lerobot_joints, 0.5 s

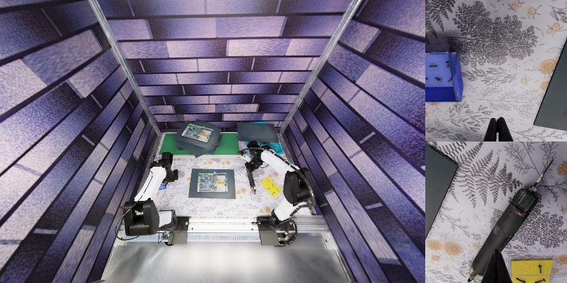R joints 18 100 74 -61 -3 -16, 309 -200 96, 5 6 -100, 54 -84 -3, 2. L joints 3 76 54 -62 -2 -6, 233 325 109, 12 6 -99, 17 -99 -4, 5. Camera -99 47 920, 63 1 -78, 0 -100 -2
{"right_j1.pos": 17.9, "right_j2.pos": 99.7, "right_j3.pos": 74.3, "right_j4.pos": -61.4, "right_j5.pos": -2.8, "right_j6.pos": -15.5, "right_grip.pos": 2, "left_j1.pos": 3.0, "left_j2.pos": 75.6, "left_j3.pos": 53.8, "left_j4.pos": -61.7, "left_j5.pos": -2.2, "left_j6.pos": -6.5, "left_grip.pos": 5}

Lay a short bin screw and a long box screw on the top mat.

{"right_j1.pos": 26.6, "right_j2.pos": 107.9, "right_j3.pos": 78.4, "right_j4.pos": -54.1, "right_j5.pos": -5.5, "right_j6.pos": -2.0, "right_grip.pos": 0, "left_j1.pos": -14.8, "left_j2.pos": 77.3, "left_j3.pos": 48.2, "left_j4.pos": -55.2, "left_j5.pos": -2.9, "left_j6.pos": -24.8, "left_grip.pos": 0}
